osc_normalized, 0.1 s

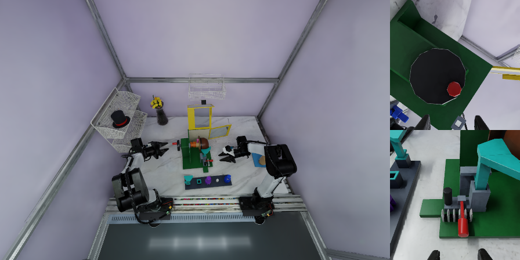R 270 -114 83, -7 91 -40, 100 8 0, 29. L 315 257 169, 52 -80 -31, 57 5 82, 37. Camera -126 80 892, 62 -2 -78, -2 -100 1

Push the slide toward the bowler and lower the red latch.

[0.002, 0.024, -0.038, 0.017, 0.003, 0.001, 0.36, 0.000, 0.000, 0.000, 0.000, 0.000, 0.000, 0.20]
